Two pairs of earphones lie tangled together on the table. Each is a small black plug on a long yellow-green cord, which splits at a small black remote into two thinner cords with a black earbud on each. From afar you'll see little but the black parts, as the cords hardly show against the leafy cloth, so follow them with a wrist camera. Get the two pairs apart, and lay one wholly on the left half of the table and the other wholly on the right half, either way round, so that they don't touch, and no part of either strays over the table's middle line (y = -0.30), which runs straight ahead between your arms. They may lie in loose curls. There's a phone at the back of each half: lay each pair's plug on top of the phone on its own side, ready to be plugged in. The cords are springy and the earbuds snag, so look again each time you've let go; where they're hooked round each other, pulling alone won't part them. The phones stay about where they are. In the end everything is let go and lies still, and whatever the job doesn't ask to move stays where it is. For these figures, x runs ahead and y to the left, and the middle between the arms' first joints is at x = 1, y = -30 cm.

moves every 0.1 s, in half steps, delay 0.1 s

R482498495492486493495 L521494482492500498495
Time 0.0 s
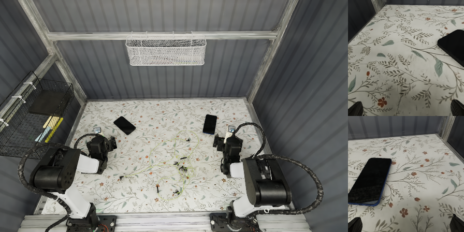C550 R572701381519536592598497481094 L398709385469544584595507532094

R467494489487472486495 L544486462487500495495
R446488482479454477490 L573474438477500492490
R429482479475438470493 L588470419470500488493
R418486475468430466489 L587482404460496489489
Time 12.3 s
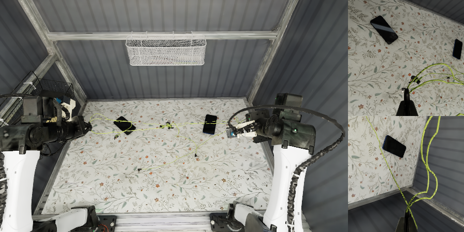C550 R570633352484571569481430568004 L420634351529573562590457509004

R499506493495498502497 L500500496
R499506493
R499506493
R499506493
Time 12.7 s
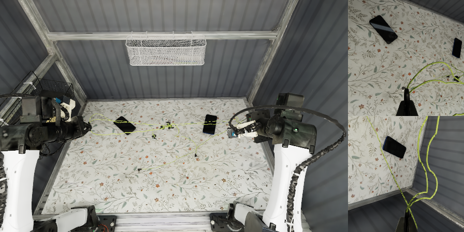C550 R570633352484571568480430569004 L420634351529573561590457508004

R499506493
R498504495
R499502497
hold
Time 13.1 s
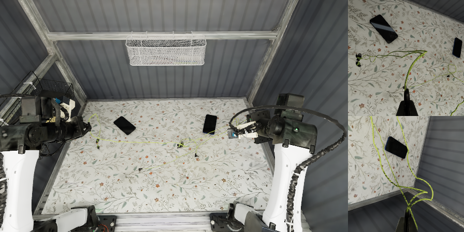C550 R570634351484572567481431570004 L420634351529573561590457508004

hold
hold
hold
hold
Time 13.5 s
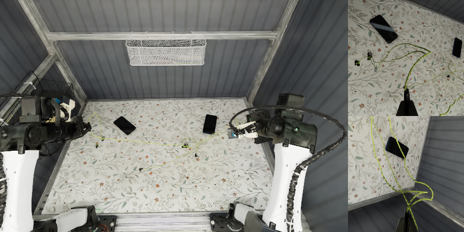C550 R570634351484573567481431570004 L420634351529573561590457508004

hold
hold
hold
hold
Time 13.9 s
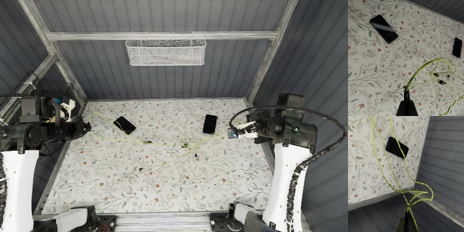C550 R570634351484573567481431570004 L420634351529573561590457508004

hold
hold
hold
hold
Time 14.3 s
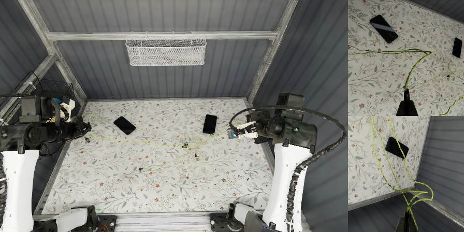C550 R570634351484573567481431570004 L420634351529573561590457508004

hold
hold
hold
hold
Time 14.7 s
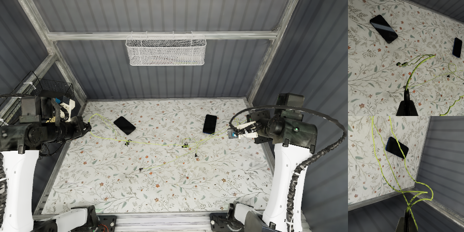C550 R570634351484573567481431570004 L420634351529573561590457508004

hold
hold
hold
hold
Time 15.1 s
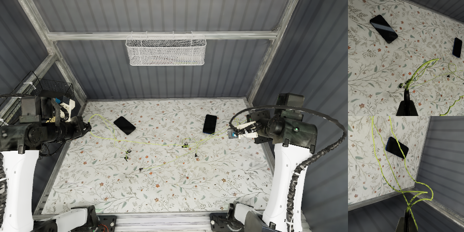C550 R570634351484573567481431570004 L420634351529573561590457508004

hold
hold
hold
hold
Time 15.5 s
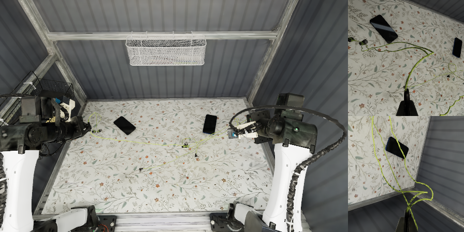C550 R570634351484573567481431570004 L420634351529573561590457508004

hold
hold
hold
hold
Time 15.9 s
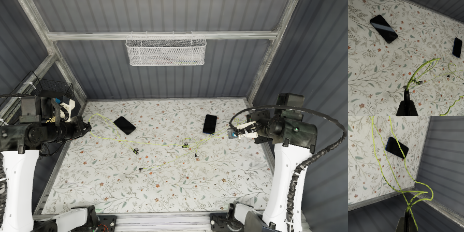C550 R570634351484573567481431570004 L420634351529573561590457508004

hold
hold
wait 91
R500528491496506500497 L498530504496494500497
R501554482490512501497 L499560506492488498497
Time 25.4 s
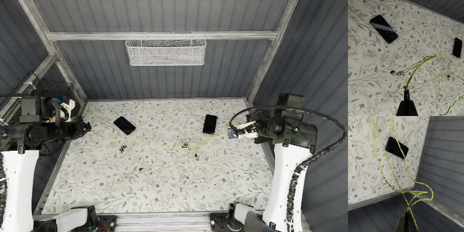C550 R570634351484573567481431570004 L420635351529573561590457508004

R505574475487516502497 L496582507488482498497
R508576473486520501497 L498580508488480498497
R511576476487522499497 L497572514491478500497
R512574479487524499497 L496570516493478501497
